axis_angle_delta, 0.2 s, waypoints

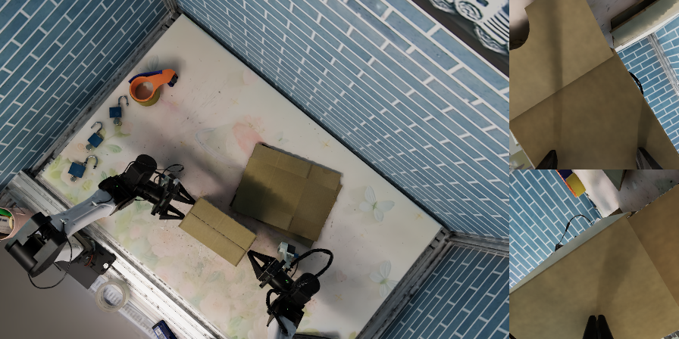R 320 -117 113, 8 99 -12, -58 -6 -81, 0. L 305 116 109, 17 -93 -32, 88 0 48, 59. Camera 445 -27 1355, 6 5 -100, 62 -79 0

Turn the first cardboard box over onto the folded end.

right position: 0.0 0.3 -0.4; rotation: -0.65 -0.20 -0.73 1.5
left position: 0.3 -0.1 0.2; rotation: 0.63 -0.60 0.49 2.8; gripper: 6.0
